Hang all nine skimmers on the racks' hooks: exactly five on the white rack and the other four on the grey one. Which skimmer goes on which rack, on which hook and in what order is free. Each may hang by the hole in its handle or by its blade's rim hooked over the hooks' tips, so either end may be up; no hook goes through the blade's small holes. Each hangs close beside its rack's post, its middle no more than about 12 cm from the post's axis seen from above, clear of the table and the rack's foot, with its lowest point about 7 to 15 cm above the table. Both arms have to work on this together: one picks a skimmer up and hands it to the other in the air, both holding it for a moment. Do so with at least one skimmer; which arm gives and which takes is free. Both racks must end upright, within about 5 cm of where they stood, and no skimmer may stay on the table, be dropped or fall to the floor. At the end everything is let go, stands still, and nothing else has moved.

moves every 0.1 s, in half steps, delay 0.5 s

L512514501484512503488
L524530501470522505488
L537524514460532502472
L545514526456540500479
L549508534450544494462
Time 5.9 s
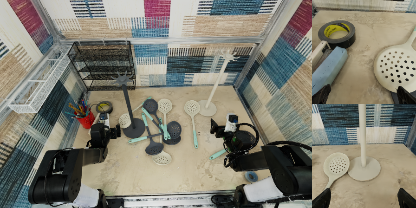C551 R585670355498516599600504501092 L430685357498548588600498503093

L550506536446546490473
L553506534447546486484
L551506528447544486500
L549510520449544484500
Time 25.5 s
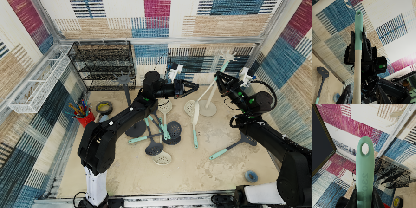C551 R566604370444470577513588545018 L539609357599490508495414450036

R546506506482560417490 L468674495468460583500
R546504498480556415490 L446672490466476587500
R544504492476550413490 L413658510464486584500
R545504488472546411490 L392650533462490580500
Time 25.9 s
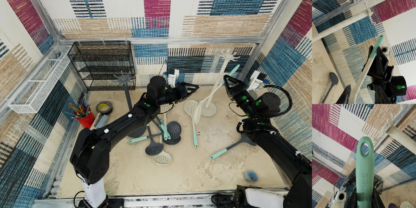C551 R574606369462483591546582535018 L542616359593504537518408464036

R543498486472540413490 L380670543460492584500
R541492484472536415490 L374696536456494592500
R528482499481528429490 L387702513452500590500
R515478517489520441490 L398686501452506584500
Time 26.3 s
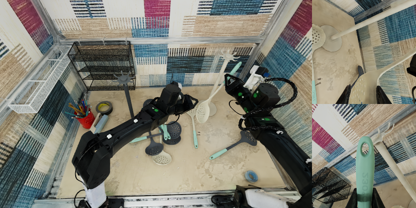C551 R577606371484501599580559512018 L542635356578539548553417482036

R504516536490512460490 L406662498457510572500
R500550548487508475490 L408644498461510562500
R498544534491506486490 L416626504466506551500
R499518518498504494490 L428612509472504541500
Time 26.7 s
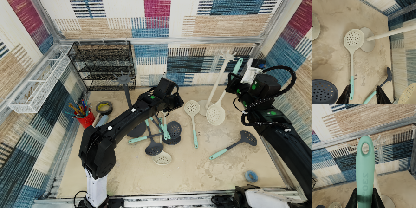C551 R580603370504514599597522493018 L526650365557568546578438495036

R500490500506502498490 L452586500479502529500
R502478494508502500490 L466566488481502523500
R500478494508502500490 L477550483485500517500
R500478496508500500490 L481542487487500513500
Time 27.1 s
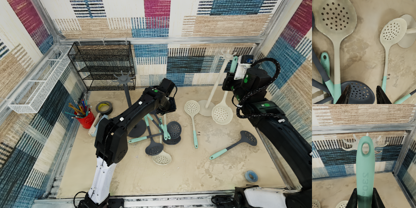C551 R581608376513521597599501487018 L516668369536588532593462500036

R500478496508500500490 L481546485487500513500
R500480496508500500490 L483546485487500513500
R500484494506500500490 L485544485487500511500
R500488494 L488536489490500510500
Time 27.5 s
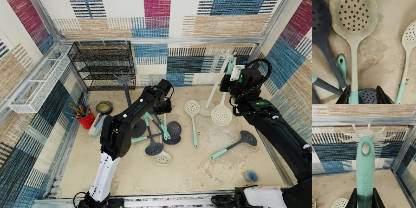C551 R580611378514524596599498486018 L511675372528592527596471500036

R500496496 L492518494494500506500
R500504500 L496504498
R500510502 L500494502
R500510502 L502492504
